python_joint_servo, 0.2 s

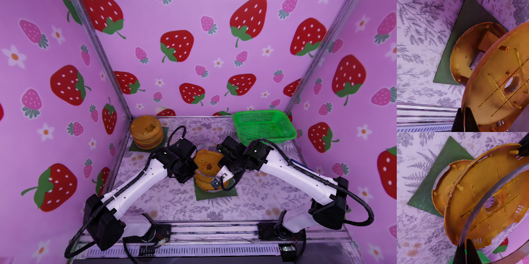R joints 55 87 87 -71 2 -82, 208 -42 212, 24 24 -94, 66 67 34, 3. L joints -38 76 67 -60 9 -74, 212 101 170, 18 -35 -92, 51 -77 39, 2. Camera -118 77 874, 64 -1 -77, -1 -100 0
right.servo_j([0.953, 1.524, 1.524, -1.238, 0.039, -1.440])
right.gripper.move(0.003)
left.servo_j([-0.671, 1.320, 1.168, -1.046, 0.158, -1.288])
left.gripper.move(0.002)

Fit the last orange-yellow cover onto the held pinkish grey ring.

right.gripper.move(0.000)
left.servo_j([-0.669, 1.287, 1.157, -1.018, 0.152, -1.292])
left.gripper.move(0.000)
